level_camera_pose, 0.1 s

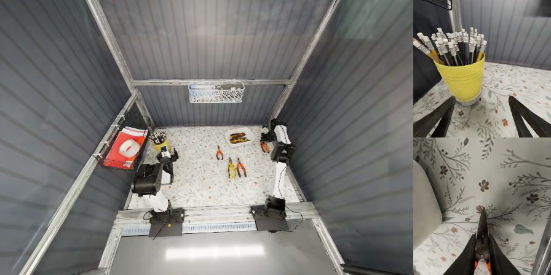R 492 853 666, -15 97 18, 99 15 3, 18. L -288 766 509, -25 16 96, 96 -4 26, 89. Camera 884, 0 77 64, 100 0 0
R623713417485597518599515503018 L428692377475516596596496526089

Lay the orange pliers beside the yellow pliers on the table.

R623716416482597517598518502000
